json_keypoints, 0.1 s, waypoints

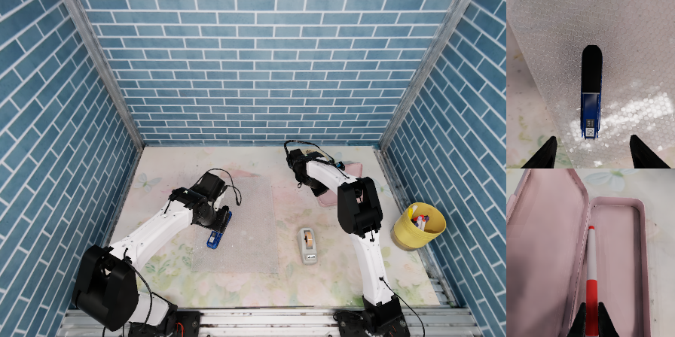R 470 -250 52, 24 -66 -71, -95 -29 -5, 11. L 280 175 119, 30 -10 -95, -31 -95 0, 70. Camera -131 50 887, 64 0 -77, 0 -100 0
{"right": {"points": [440.6, -170.5, 137.5, 484.3, -245.0, 52.8, 454.8, -254.1, 51.2]}, "left": {"points": [243.9, 186.8, 232.3, 266.6, 132.3, 118.6, 294.0, 217.6, 118.5]}}

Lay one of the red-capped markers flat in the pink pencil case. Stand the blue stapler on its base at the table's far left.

{"right": {"points": [436.6, -171.3, 114.6, 473.1, -248.9, 29.7, 448.7, -256.5, 30.1]}, "left": {"points": [242.2, 185.5, 232.0, 265.7, 132.0, 117.9, 292.8, 217.9, 118.8]}}
